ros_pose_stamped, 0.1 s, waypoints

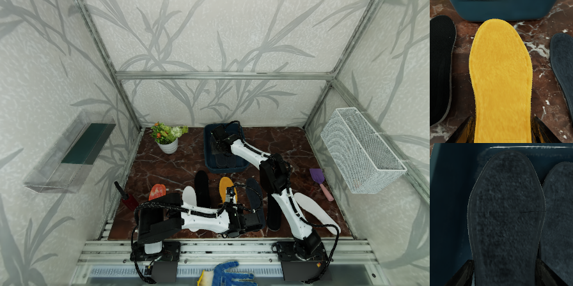R 515 33 63, 54 16 -83, 18 -98 -7, 62. L 172 -8 77, 71 0 -71, 2 -100 2, 57. Camera -119 57 878, 64 0 -77, 0 -100 0
right_pose: {position: {x: 0.5148, y: 0.0332, z: 0.0628}, orientation: {x: -0.953, y: -0.074, z: -0.289, w: 0.061}}
right_gripper: {position: 0.0621}
left_pose: {position: {x: 0.1721, y: -0.0076, z: 0.0767}, orientation: {x: 0.923, y: 0.013, z: 0.384, w: 0.004}}
left_gripper: {position: 0.0570}

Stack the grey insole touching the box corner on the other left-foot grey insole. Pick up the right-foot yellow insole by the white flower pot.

right_pose: {position: {x: 0.5149, y: 0.0313, z: 0.0619}, orientation: {x: -0.952, y: -0.077, z: -0.289, w: 0.060}}
right_gripper: {position: 0.0467}
left_pose: {position: {x: 0.1712, y: -0.0061, z: 0.0759}, orientation: {x: 0.923, y: 0.010, z: 0.384, w: 0.000}}
left_gripper: {position: 0.0425}
